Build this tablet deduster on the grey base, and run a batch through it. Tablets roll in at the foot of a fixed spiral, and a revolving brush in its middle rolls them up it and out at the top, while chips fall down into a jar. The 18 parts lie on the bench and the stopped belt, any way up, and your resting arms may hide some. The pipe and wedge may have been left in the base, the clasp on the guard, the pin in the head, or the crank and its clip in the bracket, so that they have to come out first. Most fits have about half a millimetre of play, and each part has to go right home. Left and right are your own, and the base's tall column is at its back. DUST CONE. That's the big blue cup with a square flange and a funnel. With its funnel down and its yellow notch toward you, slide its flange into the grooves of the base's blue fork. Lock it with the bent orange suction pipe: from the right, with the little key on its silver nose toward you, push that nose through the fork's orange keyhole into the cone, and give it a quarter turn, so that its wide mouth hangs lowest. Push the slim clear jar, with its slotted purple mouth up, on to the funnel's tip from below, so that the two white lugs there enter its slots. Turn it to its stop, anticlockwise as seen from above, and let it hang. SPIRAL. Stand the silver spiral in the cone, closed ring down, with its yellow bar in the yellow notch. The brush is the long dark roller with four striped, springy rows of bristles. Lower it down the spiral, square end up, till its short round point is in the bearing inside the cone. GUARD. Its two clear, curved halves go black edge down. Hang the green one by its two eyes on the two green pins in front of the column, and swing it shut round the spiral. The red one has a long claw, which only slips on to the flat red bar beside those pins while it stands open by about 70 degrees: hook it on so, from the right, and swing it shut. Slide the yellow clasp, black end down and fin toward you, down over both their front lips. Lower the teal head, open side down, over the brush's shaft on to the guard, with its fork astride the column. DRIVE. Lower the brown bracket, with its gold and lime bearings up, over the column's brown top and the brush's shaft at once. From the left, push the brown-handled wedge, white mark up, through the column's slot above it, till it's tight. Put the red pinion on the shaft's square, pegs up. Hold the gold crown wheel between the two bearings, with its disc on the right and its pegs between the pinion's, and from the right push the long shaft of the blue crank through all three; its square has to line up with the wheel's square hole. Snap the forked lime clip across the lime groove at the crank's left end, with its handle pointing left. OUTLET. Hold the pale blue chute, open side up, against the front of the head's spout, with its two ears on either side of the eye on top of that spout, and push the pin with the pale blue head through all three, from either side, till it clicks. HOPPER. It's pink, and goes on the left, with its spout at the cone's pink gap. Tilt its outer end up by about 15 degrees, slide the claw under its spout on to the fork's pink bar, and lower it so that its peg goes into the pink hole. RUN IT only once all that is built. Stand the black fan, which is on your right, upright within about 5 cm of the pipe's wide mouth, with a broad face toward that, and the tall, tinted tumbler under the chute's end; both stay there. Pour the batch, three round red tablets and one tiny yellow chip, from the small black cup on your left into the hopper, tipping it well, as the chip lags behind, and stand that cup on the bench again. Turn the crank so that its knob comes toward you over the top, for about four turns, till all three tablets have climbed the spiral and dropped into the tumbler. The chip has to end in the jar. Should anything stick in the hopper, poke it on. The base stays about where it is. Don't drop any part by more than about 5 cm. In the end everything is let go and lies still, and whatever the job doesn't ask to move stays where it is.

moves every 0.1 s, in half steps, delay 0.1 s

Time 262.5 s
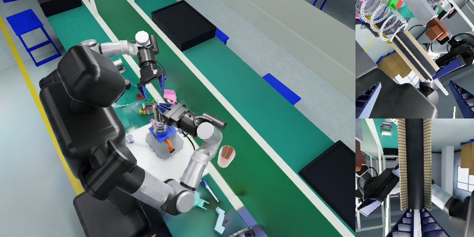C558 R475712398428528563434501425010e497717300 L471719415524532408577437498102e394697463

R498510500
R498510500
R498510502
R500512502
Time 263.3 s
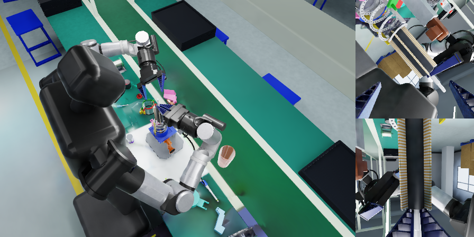C558 R475715399428528563434501425010e496718300 L471719415524532408577437498102e394697463

R500512498
R500512498
R500514500
R500514500
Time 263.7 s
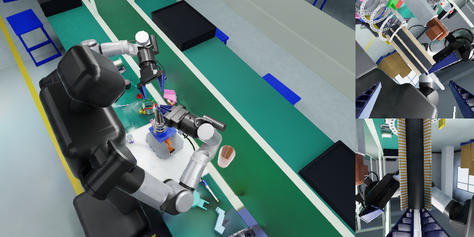C558 R475716399428528563434501424010e496719300 L471719415524532408577437498102e394697463

R496512499
R495508497
R493506496
R491504496
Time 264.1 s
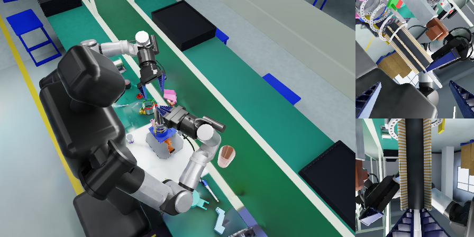C558 R474717399428528563434501425010e495719300 L471719415524532408577437498102e394697463

R494504499
R496504499
hold
hold
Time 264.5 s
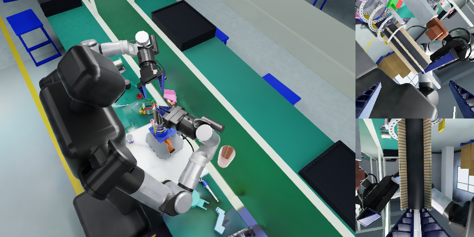C558 R473717399428528563434500425010e495719300 L471719415524532408577437498102e394697463

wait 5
R502502500
hold
R502506498
R502510498
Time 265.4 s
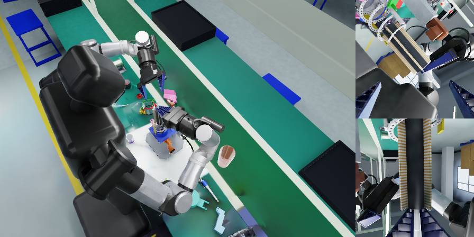C558 R474718398428528563434500425010e495719300 L471719415524532408577437498102e394697463

R502512500
R500510500
R500510500
R500512500
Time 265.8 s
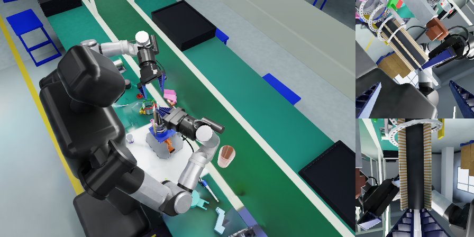C558 R474720398428528563434500425010e494720300 L471719415524532408577437498102e394697463

R500510500
R500510500
R500510500
R500512500
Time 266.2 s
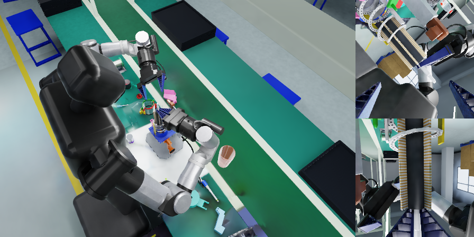C558 R474722398428528563434500425010e494720300 L471719415524532408577437498102e394697463

R500510500
R500510500
R500512500
R500512500
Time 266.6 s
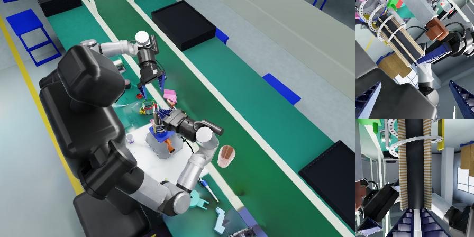C558 R474724399428528563434500425010e493721300 L471719415524532408577437498102e394697463

R500510500
R500510498
R500512498
R502512500
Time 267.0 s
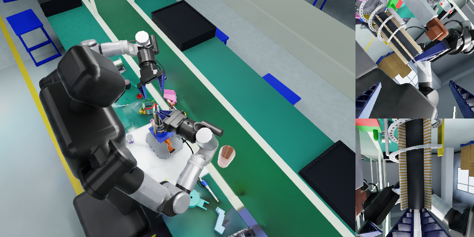C558 R474726398428528563434500425010e493721300 L471719415524532408577437498102e394697463

R500510500
R500510500
R500512500
R500512500
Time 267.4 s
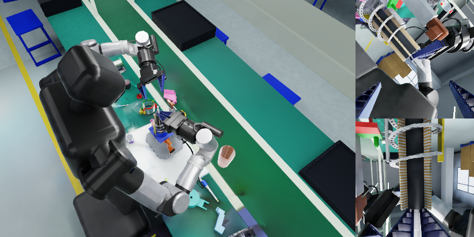C558 R474728398428528563434500425010e492722300 L471719415524532408577437498102e394697463

R500510500
R500510500
R500512500
R500512498
